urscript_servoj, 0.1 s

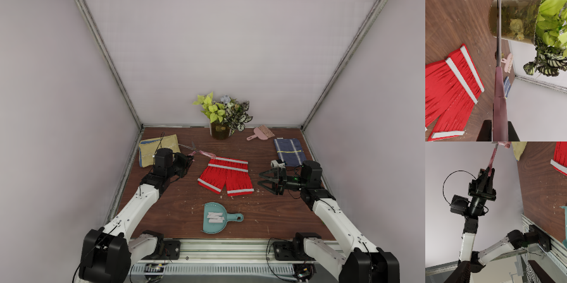R joints 0 60 33 -4 -75 69, 231 -141 236, 21 97 -13, -19 -9 -98, 50. L joints -14 67 44 -7 20 -82, 349 167 210, 72 -51 -48, 41 -24 88, 9. Camera -98 64 895, 63 0 -78, 0 -100 0
servoj([-0.0080, 1.0430, 0.5706, -0.0754, -1.3171, 1.2088]) # right
rq_move(121) # right
servoj([-0.2379, 1.1764, 0.7653, -0.1171, 0.3410, -1.4257]) # left
rq_move(231) # left

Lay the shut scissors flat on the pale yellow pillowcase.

servoj([-0.0080, 1.0421, 0.5706, -0.0759, -1.3171, 1.2087]) # right
rq_move(120) # right
servoj([-0.2182, 1.2803, 0.9036, -0.3086, 0.1307, -1.3953]) # left
rq_move(255) # left
